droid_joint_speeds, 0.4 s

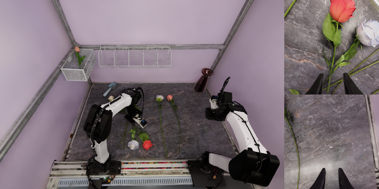R joints -13 66 58 -58 0 -3, 260 -362 173, 40 -8 -91, -18 -98 1, 24. L joints -29 103 79 -71 15 109, 250 116 103, -22 -19 -96, -68 73 1, 34. Camera -154 86 866, 66 -2 -75, -1 -100 1

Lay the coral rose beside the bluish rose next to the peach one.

[0.00, 0.00, 0.00, 0.00, 0.00, 0.00, 0.74, -0.01, 0.06, -0.13, 0.18, 0.00, 0.03, 0.63]
